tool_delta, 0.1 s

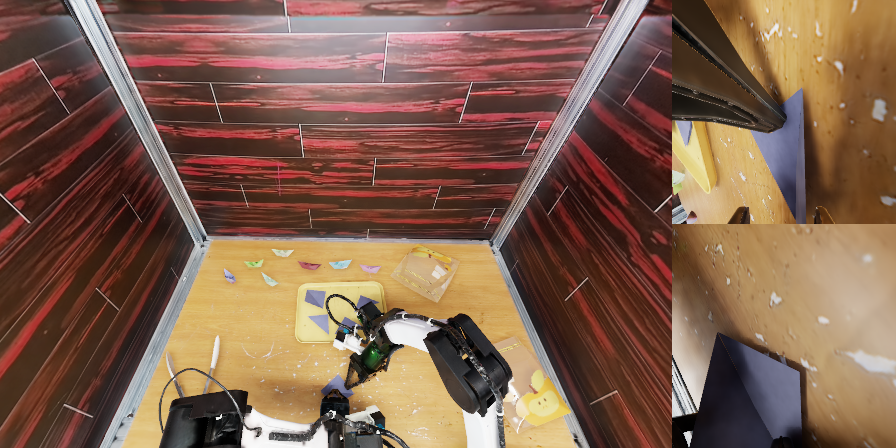R 26 873 254, -60 66 -44, 52 75 41, 0. L -11 851 213, 1 66 75, -4 75 -66, 27. Camera 888, -1 71 70, 100 1 0

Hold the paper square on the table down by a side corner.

R500502500499500500500 L501495497500500500501
